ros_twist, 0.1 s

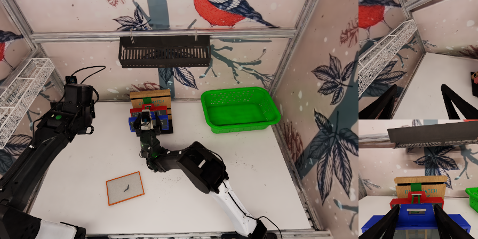R 482 79 181, 99 8 9, 8 -100 -4, 64. L 398 330 335, 70 57 -44, 45 -82 -35, 83. Camera -116 -58 876, 63 0 -77, -2 -100 -1

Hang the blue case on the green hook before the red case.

right_twist: {linear: {x: 0.003, y: 0.000, z: -0.008}, angular: {x: -0.04, y: 0.02, z: -0.01}}
right_gripper: {position: 0.022}
left_twist: {linear: {x: 0.000, y: 0.000, z: 0.000}, angular: {x: 0.00, y: 0.00, z: 0.00}}
left_gripper: {position: 0.084}
